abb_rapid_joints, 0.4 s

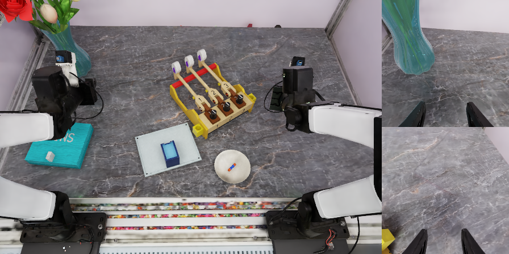R joints 9 81 32 7 20 11, 364 -305 83, 74 -23 -64, -23 -97 8, 41. L joints 1 82 27 29 1 -2, 392 302 110, 89 -2 -45, 0 -100 5, 49. Camera -120 2 709, 51 -2 -86, -1 -100 1
T_ROB_R: MoveAbsJ [9.1,81.1,32.3,6.9,20.1,11.1], vmax, fine, tool0;
T_ROB_R: g_MoveTo 41.0;
T_ROB_L: MoveAbsJ [0.7,82.1,27.2,28.8,1.4,-2.2], vmax, fine, tool0;
T_ROB_L: g_MoveTo 49.4;

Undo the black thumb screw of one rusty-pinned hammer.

T_ROB_R: MoveAbsJ [23.3,89.2,68.7,-56.2,13.3,53.7], vmax, fine, tool0;
T_ROB_R: g_MoveTo 40.3;
T_ROB_L: MoveAbsJ [-15.3,87.7,56.5,-8.5,3.3,7.0], vmax, fine, tool0;
T_ROB_L: g_MoveTo 48.1;
